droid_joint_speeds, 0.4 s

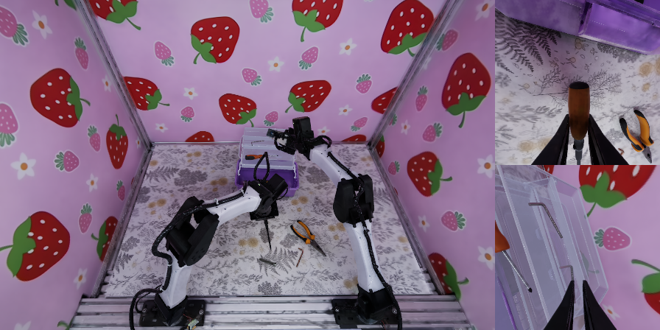R joints 18 142 130 -24 -8 -58, 638 -87 143, 73 35 -58, 68 -35 65, 13. L joints -46 116 87 -45 -6 -52, 320 1 50, 25 -11 -96, 10 -98 14, 24. Camera -117 65 880, 64 0 -77, -1 -100 -1

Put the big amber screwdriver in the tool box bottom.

[0.00, 0.00, 0.06, -0.05, 0.00, 0.00, 0.86, 0.07, 0.04, 0.46, -0.38, -0.02, -0.23, 1.00]
